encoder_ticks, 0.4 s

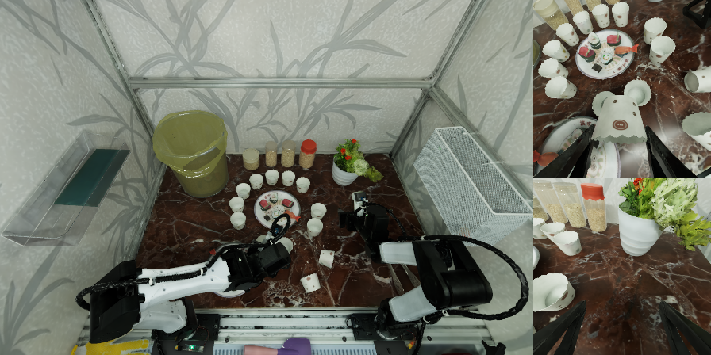R joints 5 89 23 38 1 -6, 382 -272 70, 88 7 -46, 13 -99 9, 94. L joints -66 74 45 -28 -30 -30, 197 52 113, 63 -23 -74, -44 -89 -10, 61. Camera -115 56 875, 63 0 -77, 0 -100 0
2106,3058,2306,2485,2057,1978,94,1302,2895,2554,1731,1702,1710,61

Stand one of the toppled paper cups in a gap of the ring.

2106,3058,2306,2485,2057,1978,94,1452,2978,2735,1479,1885,1641,59
